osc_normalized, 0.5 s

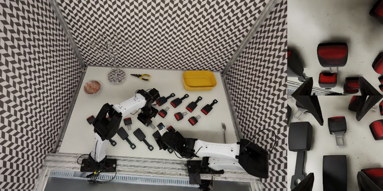R 163 -51 57, 54 44 -72, 63 -77 0, 72. L 260 13 61, -17 -20 -97, 71 -71 2, 72. Camera -117 49 971, 53 0 -85, 1 -100 0

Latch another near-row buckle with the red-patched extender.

[0.000, 0.000, 0.000, 0.000, 0.000, 0.000, -0.51, 0.003, 0.000, -0.001, 0.000, 0.000, -0.004, -0.52]
